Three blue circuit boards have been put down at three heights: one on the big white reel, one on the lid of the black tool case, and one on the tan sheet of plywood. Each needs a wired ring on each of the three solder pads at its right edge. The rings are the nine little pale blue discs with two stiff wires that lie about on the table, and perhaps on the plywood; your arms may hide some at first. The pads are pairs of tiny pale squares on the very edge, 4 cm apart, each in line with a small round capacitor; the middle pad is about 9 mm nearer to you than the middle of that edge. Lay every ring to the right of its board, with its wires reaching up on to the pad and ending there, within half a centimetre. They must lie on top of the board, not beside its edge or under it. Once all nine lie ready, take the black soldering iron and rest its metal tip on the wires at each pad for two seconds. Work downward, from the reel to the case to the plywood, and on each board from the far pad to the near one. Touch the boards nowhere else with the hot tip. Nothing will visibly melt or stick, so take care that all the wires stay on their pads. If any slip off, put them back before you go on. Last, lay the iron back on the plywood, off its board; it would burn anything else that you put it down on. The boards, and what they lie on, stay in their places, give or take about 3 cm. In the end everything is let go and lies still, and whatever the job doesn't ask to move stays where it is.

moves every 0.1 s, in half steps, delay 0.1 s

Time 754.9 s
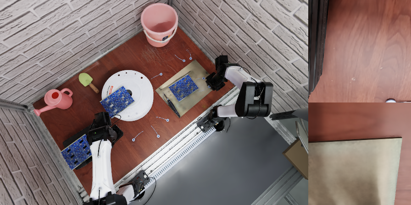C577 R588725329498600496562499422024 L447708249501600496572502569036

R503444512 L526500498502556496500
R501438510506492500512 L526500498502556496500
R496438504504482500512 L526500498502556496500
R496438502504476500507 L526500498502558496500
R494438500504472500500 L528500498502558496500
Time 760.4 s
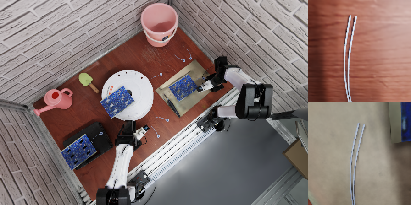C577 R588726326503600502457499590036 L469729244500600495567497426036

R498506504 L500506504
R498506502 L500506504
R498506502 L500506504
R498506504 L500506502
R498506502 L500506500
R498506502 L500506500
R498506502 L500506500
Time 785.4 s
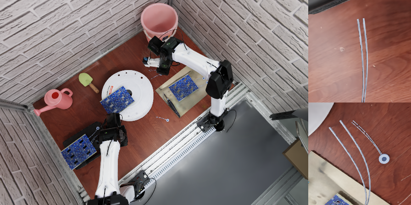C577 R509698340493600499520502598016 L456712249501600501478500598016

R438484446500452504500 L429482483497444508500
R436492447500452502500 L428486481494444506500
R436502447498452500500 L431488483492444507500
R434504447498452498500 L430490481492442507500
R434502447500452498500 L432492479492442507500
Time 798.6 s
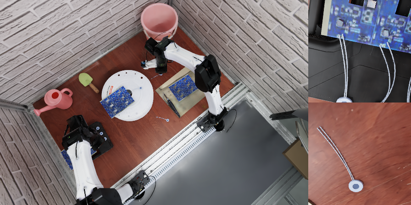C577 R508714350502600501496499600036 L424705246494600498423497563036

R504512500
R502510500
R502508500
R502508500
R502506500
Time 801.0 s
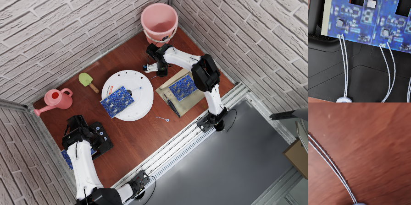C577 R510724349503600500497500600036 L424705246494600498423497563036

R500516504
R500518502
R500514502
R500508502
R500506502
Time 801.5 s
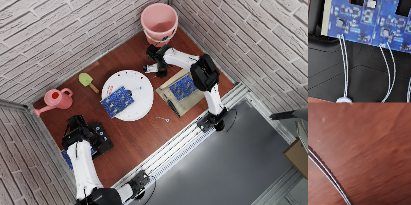C577 R510727349503600500497500600036 L424705246494600498423497563036

R500506502
R500506502
R500506502
R502506502
R502506502
R504506500
R502506500
R504506500
R504506500
R502506500
R502506500500500500485
R504506500500500500485
R504506498498500500491
R504506498
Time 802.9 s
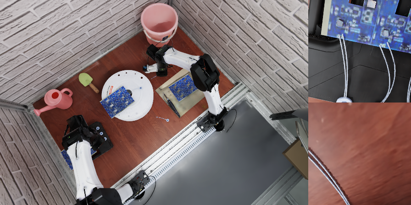C577 R510727349503600501497499600021 L424705246494600498423497563036

R504506500
R504506498
R504506498500500498490
R504504500500500498490
R504506500500500498494
R504506500
R504506500
R504506500
R504482498500500498506
R504458500
R502458500
R500458502
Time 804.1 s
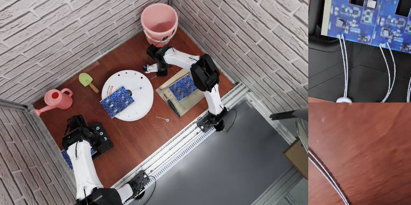C577 R510726349503600500497500600016 L424705246494600498423497563036

R496462504
R494464504
R492464507
R492464507
R492468505
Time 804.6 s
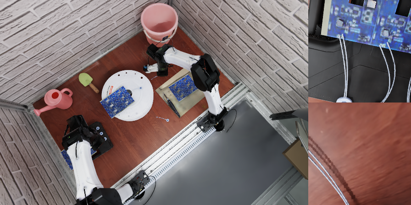C577 R510725349504600499497501600016 L424705246494600498423497563036

R496474502
R498480500
R496480502
R494484502
R494490502
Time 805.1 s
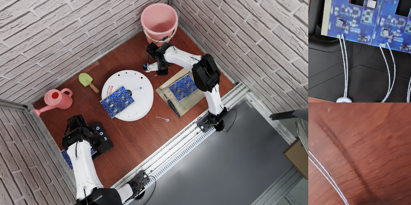C577 R510722349504600500497500600016 L424705246494600498423497563036

hold
hold
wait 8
R500484502
R500466502
R502466500
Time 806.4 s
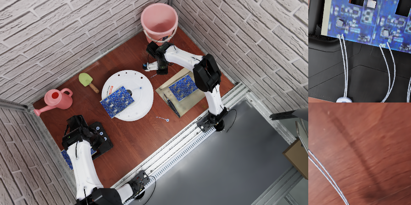C577 R510720350503600501497499600016 L424705246494600498423497563036

R508476495
R516490495
R516496499
R523508508
R529518514
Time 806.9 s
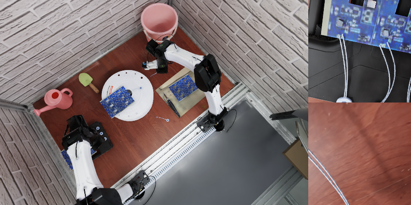C577 R510718350502600502497499600016 L424705246494600498423497563036

R531526516
R525524510
R516524505
R510526501
R510528499
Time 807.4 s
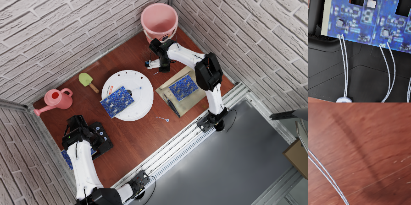C577 R513721353503600502497498600016 L424705246494600498423497563036

R510528499
R510530499
R512534497
R512532497
R512530495496500496500
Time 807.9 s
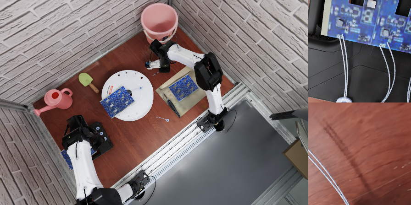C577 R513723354501600503497497600016 L424705246494600498423497563036

R512526495494500496500
R512524493494500496500
R512524493494500496500
R512524493494500496500
R512524493494500496500
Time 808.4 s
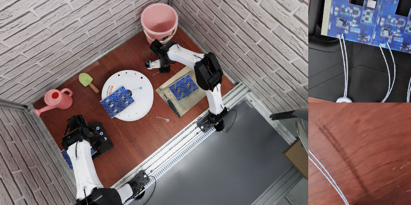C577 R513723354501600503497497600016 L424705246494600498423497563036

R507522491494498496500
R504514494
R500506496
hold
hold
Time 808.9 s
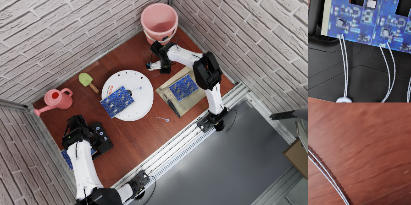C577 R515726354503600501496499600016 L424705246494600498423497563036

hold
hold
hold
R500498498500500500514
R500498500500500500508
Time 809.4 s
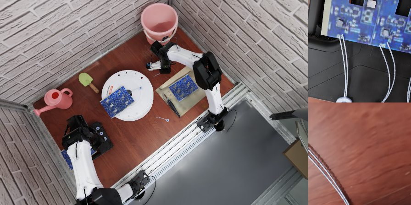C577 R515726353503600500496500600018 L424705246494600498423497563036

hold
hold
hold
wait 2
R500482500
R500466500
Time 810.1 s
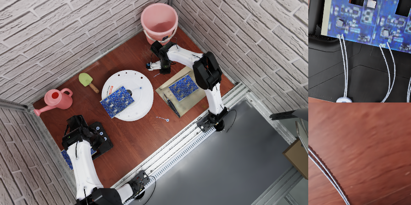C577 R515726353503600500496500600024 L424705246494600498423497563036

R500448500
R496432504
R494430502504486502512
R492430499504470502512
R494432496504456502506
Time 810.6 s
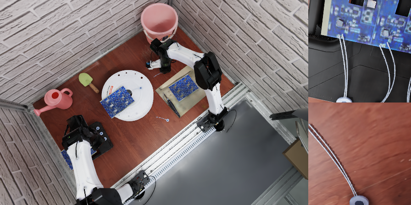C577 R515721353504600499493502600032 L424705246494600498423497563036

R494430496504448504500
R494434498506448504500
R492436499506450506500
R492448499506460506500
R492456499506470504500
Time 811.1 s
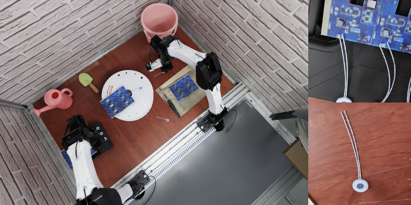C577 R515716353505600499467503594036 L424705246494600498423497563036

R494472498506480504500
R492480499506486506500
R492486501506490506500
R492492499506494506500
R490494501506494506500
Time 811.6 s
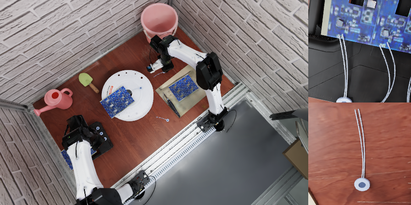C577 R515716353505600499458503591036 L424705246494600498423497563036

R490494501506496506500
R488494503506496506500
R488492501506496506500
R490488501506496506500
R490486501506496504500
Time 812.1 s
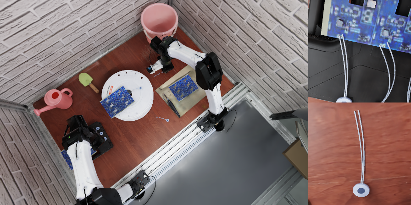C577 R515718353504600499457503590036 L424705246494600498423497563036

R490484499506498504500
R490482501506498504500
R490482501506498504500
R494482500504498504500
R496484502
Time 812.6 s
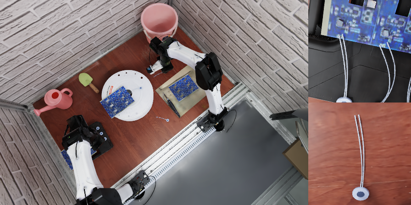C577 R514718353504600500456502590036 L424705246494600498423497563036

R500488502
R500496500
hold
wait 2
R504520502
R506534504
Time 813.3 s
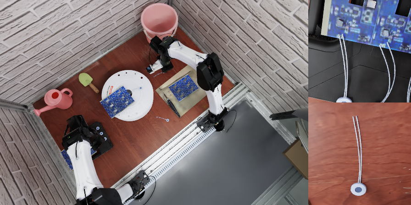C577 R514716353502600501455500589036 L424705246494600498423497563036

R506542506
R503532510
R499530512
R499532508
R502534506
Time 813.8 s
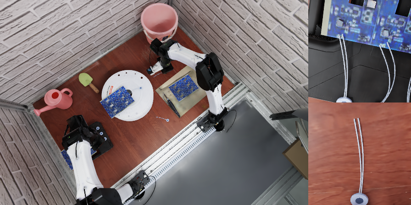C577 R514720353502600502454499589036 L424705246494600498423497563036

R504534504
R504534504
R506536502
R506536502
R506540502496502496500
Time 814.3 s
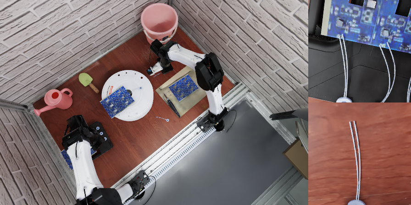C577 R514722353500600503454497589036 L424705246494600498423497563036

R506542502496502496500
R506542500496502494500
R506538500496502494500
R508534499496502494500
R510532499496502494500
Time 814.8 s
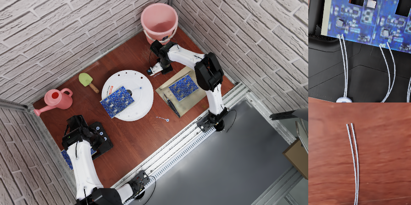C577 R514724353500600504454496589036 L424705246494600498423497563036

R510532499496502494500
R510530499496502494500
R508526499496502494500
R506518500
R504508502
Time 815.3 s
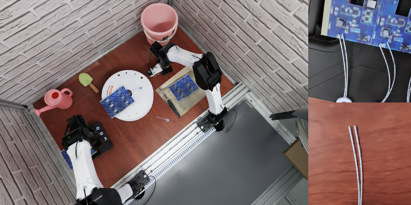C577 R514727353501600503454498589036 L424705246494600498423497563036

R504508502
R504508502
R504508502
R504508502
R504508502
R504508502
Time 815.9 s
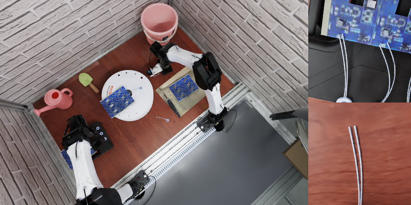C577 R514727353502600502454499589036 L424705246494600498423497563036

R504508500
R504508500
R504508500
R504508500498502500485
R504508500498502500485
R502508502500502500491
R502506502
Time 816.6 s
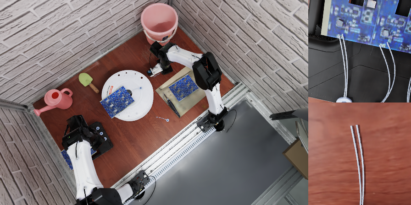C577 R514727353502600502454499589022 L424705246494600498423497563036

R502506502
R502506502
R502506502500500500490
R502506502500500500490
R502506502500500500494
R502506502
R502506502
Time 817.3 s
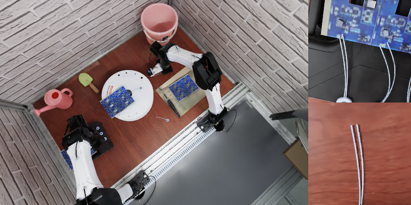C577 R514727353502600502454499589016 L424705246494600498423497563036

R502506502
R502482502500500500506
R502458502
R502458502
R500460502
R496462498
R494464498
R492464499
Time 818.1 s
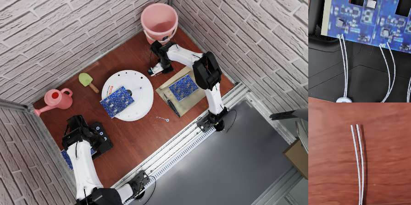C577 R516726353504600501455501589016 L424705246494600498423497563036

R490464501
R490468501
R492472499
R494478498
R494478498
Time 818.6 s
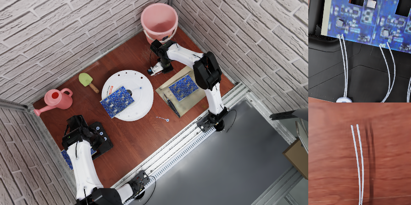C577 R516724353504600500455502589016 L424705246494600498423497563036

R494480500
R494486502
R496496500
hold
R498504498
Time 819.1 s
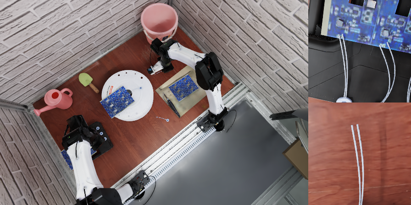C577 R515721354503600502455499589016 L424705246494600498423497563036

R498504498
R498504498
R498504498
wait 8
R500474496
R496444494
R487418487
R477402484502500502500
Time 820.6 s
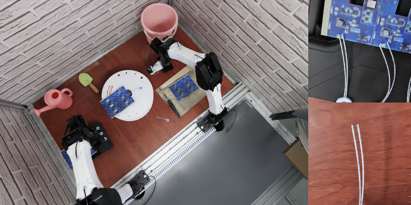C577 R514718353502600502455499589016 L424705246494600498423497563036

R474404472500500502500
R473406464498500500500
R473418462498502500500
R475428462498502500500
R469454454496502500500
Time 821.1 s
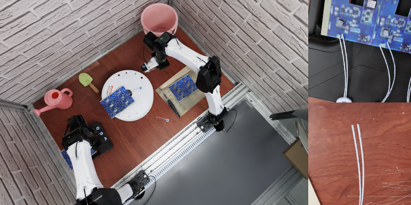C577 R505702350498600505451495587016 L424705246494600498423497563036

R458472449496502502500
R444486446498502502500
R436494445498502504500
R430496449498502504500
R432508453498502504500
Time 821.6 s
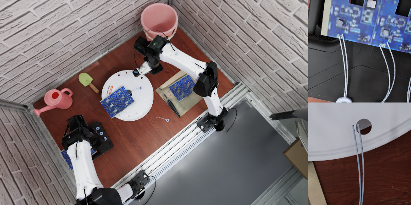C577 R494694339493600506447491584016 L424705246494600498423497563036

R433514455498504502500
R434514453498504502500
R433510457500504502500
R443510464500504502500
R456512471
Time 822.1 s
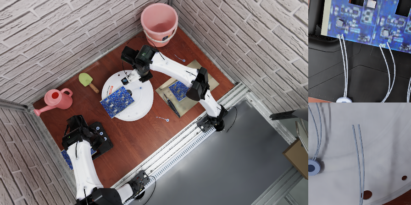C577 R480693328487599507444487582016 L424705246494600498423497563036

R471520482498506496500
R477522488498506496500
R490524495498506494500
R494530498500506494500
R496532502500506494500
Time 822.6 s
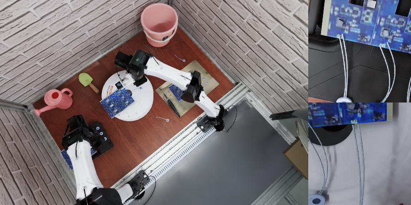C577 R474693324486599506443487581016 L424705246494600498423497563036

R498538504500506494500
R500542504500506494500
R498542504500506494500
R492532507
R490520507
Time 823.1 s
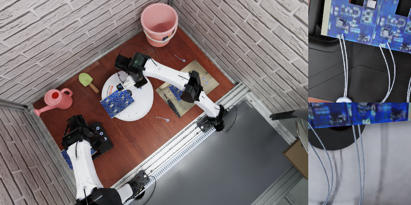C577 R475698323490599505443490582016 L424705246494600498423497563036

R492520507
R496516506
R496512506
R496512506
R498510506
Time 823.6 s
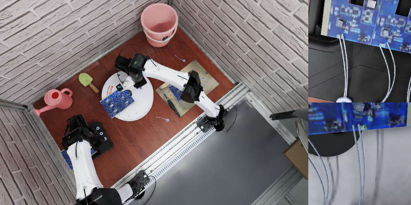C577 R474700323489599505444490582016 L424705246494600498423497563036

R498508506
R498508506
R500508504
R500508504
R500508502
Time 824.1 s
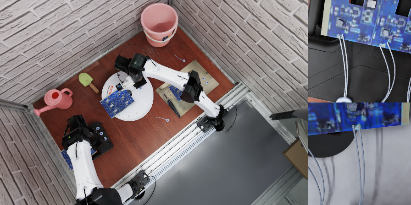C577 R473700323489599506445489583016 L424705246494600498423497563036

R500508502
R500506500
hold
hold
hold
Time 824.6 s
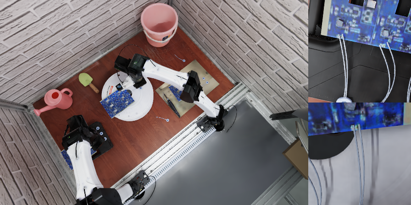C577 R473701324490599506445489583016 L424705246494600498423497563036

R500500500500500500514
R500500500500500500508
hold
hold
hold
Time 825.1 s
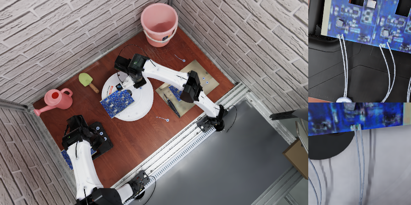C577 R473701324490599506445489583024 L424705246494600498423497563036

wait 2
R500482500
R500468500
R498446500502500506500
R506436498503500510500
R532456474498508504512
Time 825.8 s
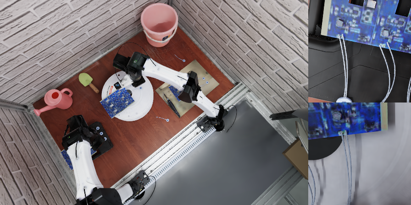C577 R471697324487599507446486583024 L424705246494600498423497563036

R551466452496518502512
R561466435496526502507
R549458434499530510500
R542462441501534512500
R544474445499538510500
